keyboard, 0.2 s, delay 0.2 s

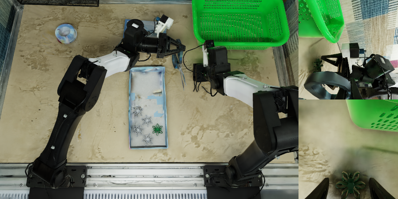R 229 847 410, -6 82 57, 100 0 10, 62. L 128 747 444, 100 3 -8, 1 -98 -22, 8. Camera 870, 1 95 31, 100 -1 0

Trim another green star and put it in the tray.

R> x12 L> x8
